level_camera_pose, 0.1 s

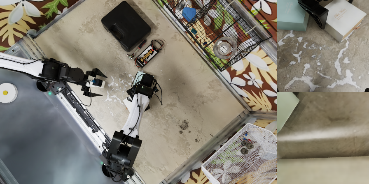R -8 901 27, -15 98 -12, 50 -3 -86, 95. L -183 821 104, 73 66 -19, -25 0 -97, 95. Camera 924, 0 100 9, 100 0 0
R498725257485598488550497414095 L454705276573566481475500403095

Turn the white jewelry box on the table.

R499725257485598490551499414095 L454705276573566482476500403095
